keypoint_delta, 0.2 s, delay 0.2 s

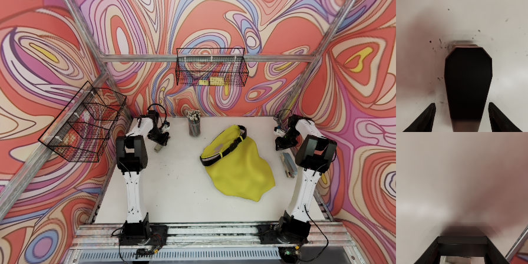R 529 778 506, 1 100 -1, 98 -1 18, 49. L -245 764 547, 8 99 14, 87 0 -49, 66. Camera 795, 0 77 64, 100 0 0

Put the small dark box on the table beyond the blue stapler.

R500499501481500497515501503 L500500500463500520538500479
